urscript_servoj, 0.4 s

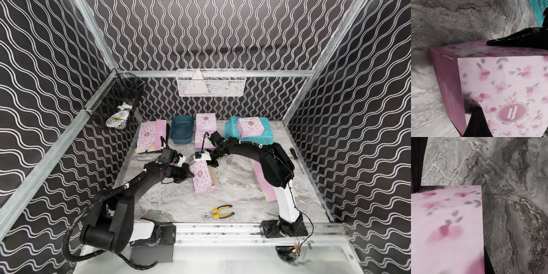R joints 37 126 92 -35 -36 -57, 329 67 54, -13 65 -75, 98 19 -1, 2. L joints -15 82 42 -27 40 -34, 253 126 90, 13 -69 -71, 13 -70 70, 0. Camera -60 72 799, 63 -3 -78, -5 -100 0
servoj([0.6489, 2.1980, 1.6130, -0.6179, -0.6309, -0.9937]) # right
rq_move(250) # right
servoj([-0.2657, 1.4270, 0.7369, -0.4695, 0.6947, -0.5949]) # left
rq_move(255) # left

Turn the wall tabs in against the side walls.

servoj([0.6441, 2.2028, 1.6367, -0.6344, -0.6389, -0.9980]) # right
rq_move(200) # right
servoj([-0.2760, 1.4389, 0.7427, -0.4792, 0.6977, -0.5863]) # left
